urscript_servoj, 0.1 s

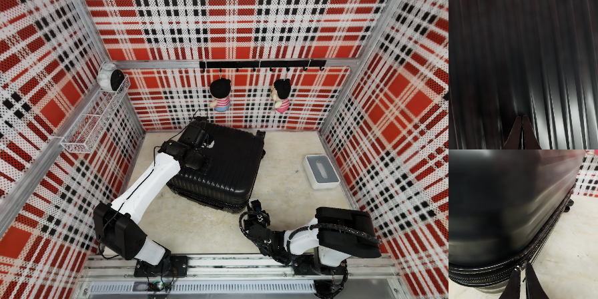R joints 78 94 18 49 61 21, 209 -48 102, 95 22 -23, 24 -97 3, 8. L joints -26 86 84 -60 3 0, 324 136 232, 39 -25 -89, -46 -89 5, 0. Camera -121 55 878, 64 0 -77, -1 -100 -1
servoj([1.3532, 1.6353, 0.3099, 0.8607, 1.0628, 0.3721]) # right
rq_move(233) # right
servoj([-0.4580, 1.5056, 1.4671, -1.0482, 0.0493, -0.0027]) # left
rq_move(255) # left

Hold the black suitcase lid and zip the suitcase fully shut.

servoj([1.2436, 1.6010, 0.2166, 1.0930, 0.6558, 0.1682]) # right
rq_move(255) # right
servoj([-0.4573, 1.5402, 1.4520, -1.1230, 0.0093, -0.0004]) # left
rq_move(253) # left
